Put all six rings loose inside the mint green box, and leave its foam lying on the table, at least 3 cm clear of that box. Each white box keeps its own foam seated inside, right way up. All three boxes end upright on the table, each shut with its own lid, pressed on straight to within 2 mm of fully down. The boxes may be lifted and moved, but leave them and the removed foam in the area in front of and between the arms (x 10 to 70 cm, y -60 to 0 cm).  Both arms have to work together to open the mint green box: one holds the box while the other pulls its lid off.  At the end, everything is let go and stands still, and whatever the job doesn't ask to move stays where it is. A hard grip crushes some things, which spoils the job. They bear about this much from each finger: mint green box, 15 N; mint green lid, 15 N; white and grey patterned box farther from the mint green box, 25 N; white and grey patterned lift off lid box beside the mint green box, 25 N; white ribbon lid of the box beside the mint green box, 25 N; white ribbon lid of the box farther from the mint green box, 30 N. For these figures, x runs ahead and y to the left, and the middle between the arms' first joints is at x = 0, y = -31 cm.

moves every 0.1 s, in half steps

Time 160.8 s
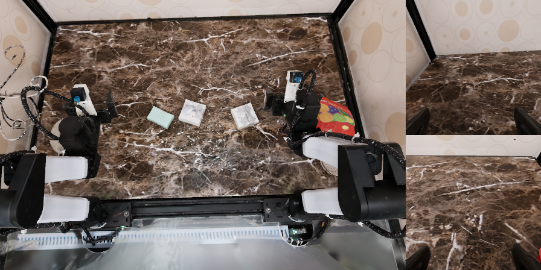C573 R565685348495548588600499507095 L414673339489519598599509509096

R480488492502492500474 L516502499490492492500
R460476484504486501474 L532504497480484484500
R412460464509470502487 L563504497461468470500
R377446451513458503500 L575512498444452457500
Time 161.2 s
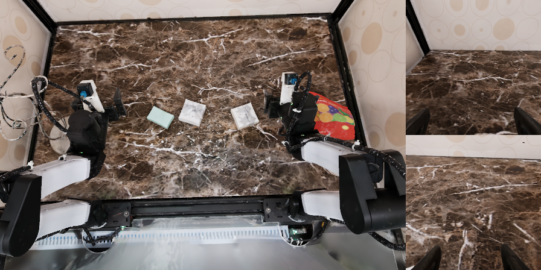C573 R558682345487546588599499515070 L424670340489527596599500511096

R350456440513448505500 L577534487426438451475
R345474437512446508500 L565566468409428450475
R346492433512446508500 L561586450397424451487
R347490435514446509500 L567584440393422451500
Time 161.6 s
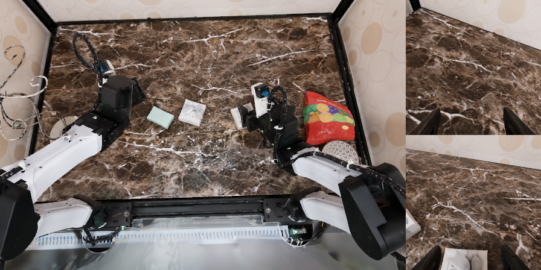C573 R532680334460542581590501544070 L441670344482560578591481535071

R344484440519446512500 L580570436395420449500
R342478442519448514500 L585558428397420449500
R351480446519452514500 L581554421399426450500
R359476453522454516500 L569552411402432454500
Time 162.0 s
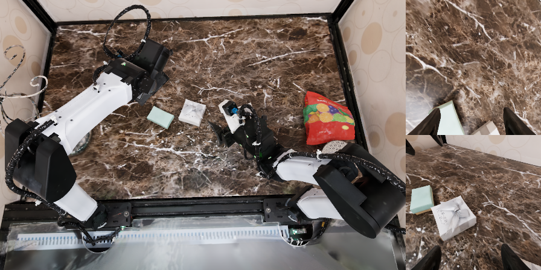C573 R509684322437540567573501568070 L458674345486590541568479570071

R376472467523460520500 L555544412414444463500
R388468475521464522500 L551532422424452469500
R415466484519472520500 L538522430440464478500
R432464488518478519500 L527516443451472484500
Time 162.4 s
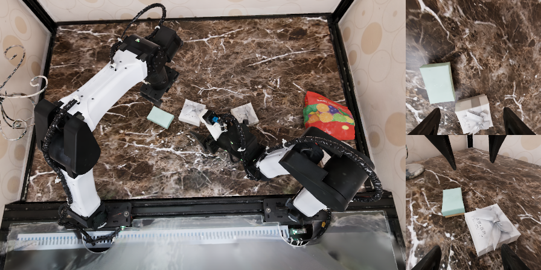C573 R494686317425534557561502579070 L468678340498599512549490586071

R456464495516486515500 L510512451463482492500
R471468498513490512500 L500510461473488498500
R480470502510494508500 L492510471480492502500
R482474502510496506500 L489510476485494505500
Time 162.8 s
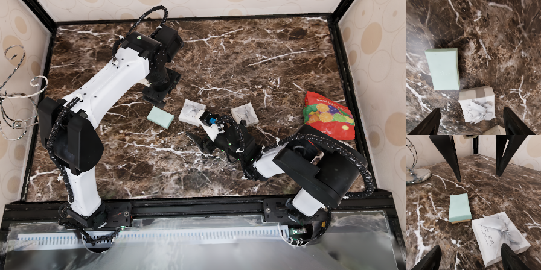C573 R492684316422530555558502581070 L470678337502600504545495589071

R484476503508496507500 L488510482487496505500
R484478503508496507500 L488510482487496505500
R488480503507496505500 L491508486489496504500
R492488500505498503500 L492504490493498504500
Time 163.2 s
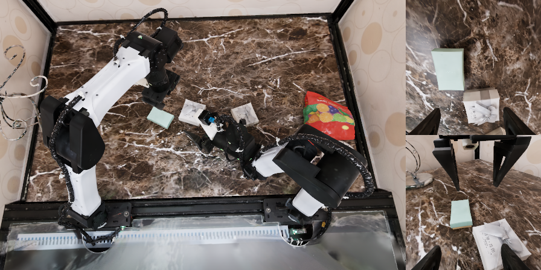C573 R490682317421527555557501582070 L469679335501600499544500590071

R496496499 L496502493
hold
hold
hold
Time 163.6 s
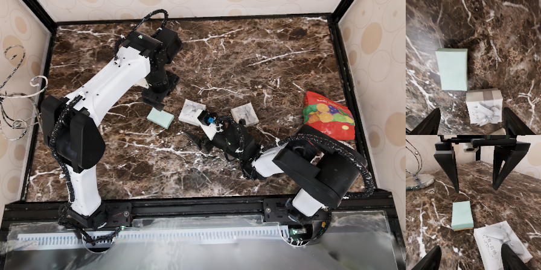C573 R490681317420526555557500582070 L469679334500600498543502590071

hold
L490518490
L477536478502504500500
L466554466502508500500
L467548472507510496500
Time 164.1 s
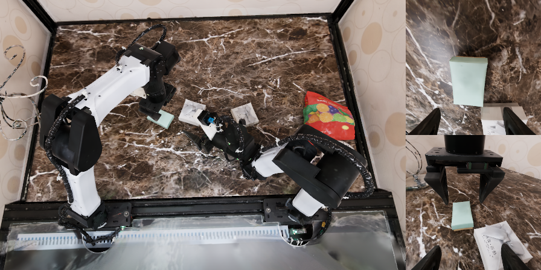C573 R489681317420526555557500582070 L464688328497600492543509590071

L485542495515510493500
L498548511517508492500
L507544521517506492500
L509538521515506493500
